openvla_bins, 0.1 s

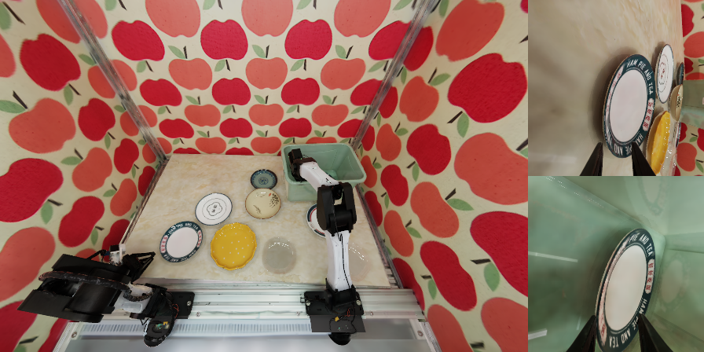R 245 20 913, 54 21 82, 73 -59 -33, 39. L -439 314 691, 39 -16 91, 46 -82 -34, 27. Camera 793, 0 -63 -77

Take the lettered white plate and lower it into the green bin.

126 125 126 129 123 128 106 128 128 128 128 128 128 70
